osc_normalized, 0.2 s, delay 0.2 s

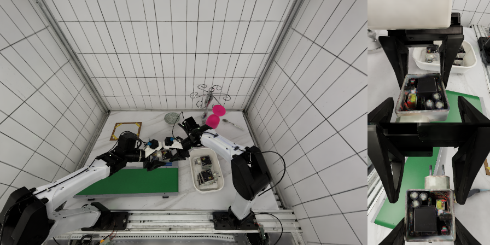R 267 3 165, -21 78 -59, 97 25 -2, 59. L 252 45 178, 20 -86 -47, -97 -23 0, 81. Camera -54 -65 800, 65 0 -76, 0 -100 0

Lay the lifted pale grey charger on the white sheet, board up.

[0.000, 0.000, 0.000, 0.000, 0.000, 0.000, 0.04, 0.000, 0.000, 0.000, 0.000, 0.000, 0.000, -0.53]
